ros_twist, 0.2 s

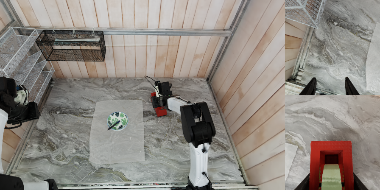R 519 -182 49, 62 15 -77, 24 -97 1, 56. L 281 396 256, 39 12 -91, 30 -95 0, 47. Camera -115 -61 877, 63 -2 -77, -2 -100 2

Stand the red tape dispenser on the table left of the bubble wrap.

right_twist: {linear: {x: -0.006, y: 0.001, z: -0.011}, angular: {x: 0.01, y: 0.03, z: -0.02}}
right_gripper: {position: 0.016}
left_twist: {linear: {x: 0.000, y: 0.000, z: 0.000}, angular: {x: 0.00, y: 0.00, z: 0.00}}
left_gripper: {position: 0.048}
